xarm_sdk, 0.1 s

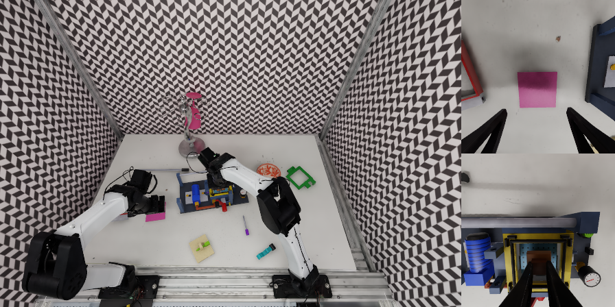R 375 -9 73, 28 4 -96, 17 -99 0, 21. L 267 274 62, 25 3 -97, 15 -99 0, 90. Camera -107 -60 880, 63 0 -77, 0 -100 -1
right.set_servo_cartesian([374.6, -9.3, 72.8, 179.8, -16.4, 9.6])
right.set_gripper_position(196)
left.set_servo_cartesian([267.2, 273.5, 61.5, 179.8, -14.6, 8.6])
left.set_gripper_position(844)

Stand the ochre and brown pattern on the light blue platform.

right.set_servo_cartesian([375.6, -8.9, 71.1, 179.8, -16.5, 9.3])
right.set_gripper_position(94)
left.set_servo_cartesian([266.5, 273.8, 61.6, 179.9, -14.5, 8.6])
left.set_gripper_position(849)
